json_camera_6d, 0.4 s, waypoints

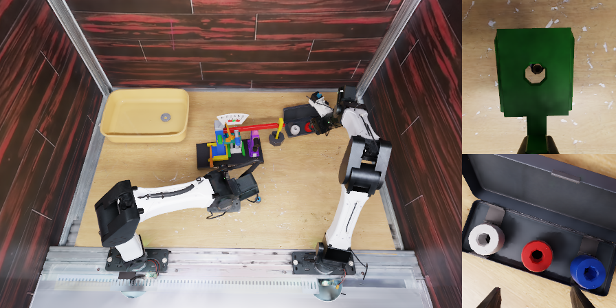R 342 -118 1104, -23 4 97, 87 -43 23, 56. L -22 165 927, 0 25 97, 100 -1 0, 14. Camera 981, -1 -49 -87
{"right": {"position": [0.342, -0.118, 1.104], "rotation": [-0.430, -0.900, -0.064, 0.872, -0.433, 0.229], "gripper": 0.056}, "left": {"position": [-0.022, 0.165, 0.927], "rotation": [-0.012, -0.967, 0.254, 1.000, -0.012, 0.001], "gripper": 0.014}}

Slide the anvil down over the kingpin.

{"right": {"position": [0.342, -0.119, 1.104], "rotation": [-0.430, -0.900, -0.064, 0.872, -0.433, 0.228], "gripper": 0.055}, "left": {"position": [-0.021, 0.171, 0.939], "rotation": [0.005, -0.967, 0.254, 1.000, 0.004, -0.007], "gripper": 0.010}}
